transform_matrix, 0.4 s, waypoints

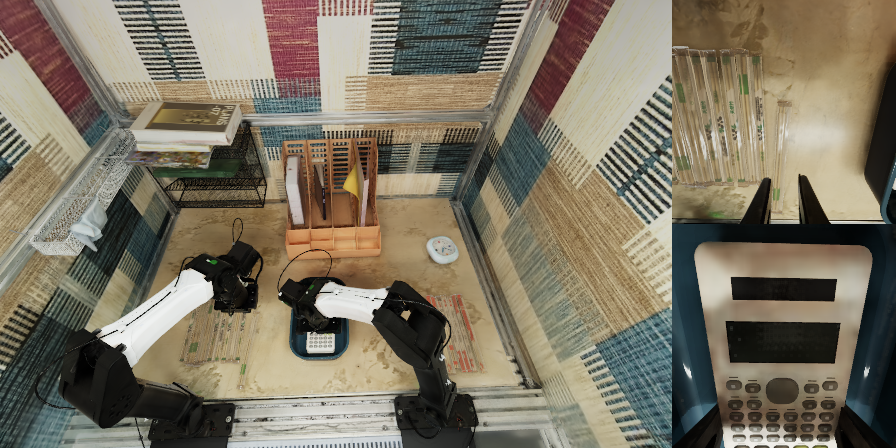R 223 -16 27, 13 -2 -99, -2 -100 2, 77. L 250 188 126, 14 1 -99, 0 -100 -1, 18. Camera -112 -59 915, 63 -1 -77, -3 -100 -1
right matrix: 0.991 -0.015 0.131 0.223 -0.013 -1.000 -0.017 -0.016 0.131 0.015 -0.991 0.027; gripper: 0.077
left matrix: 0.991 -0.001 0.136 0.250 -0.002 -1.000 0.006 0.188 0.136 -0.006 -0.991 0.126; gripper: 0.018

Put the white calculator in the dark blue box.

right matrix: 0.987 -0.024 0.159 0.229 -0.021 -1.000 -0.020 -0.013 0.159 0.016 -0.987 0.022; gripper: 0.062
left matrix: 0.990 -0.001 0.138 0.250 -0.002 -1.000 0.006 0.188 0.138 -0.006 -0.990 0.126
